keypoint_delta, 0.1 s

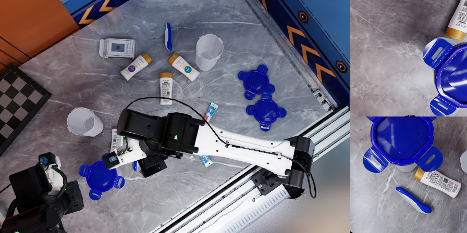R -102 812 20, -47 85 -23, -44 0 90, 92. L -270 812 -81, -4 99 15, 96 0 29, 0. Camera 1023, 0 99 14, 100 0 0

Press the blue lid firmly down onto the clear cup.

R533492512503496491492497496 L522507525504502477504501478
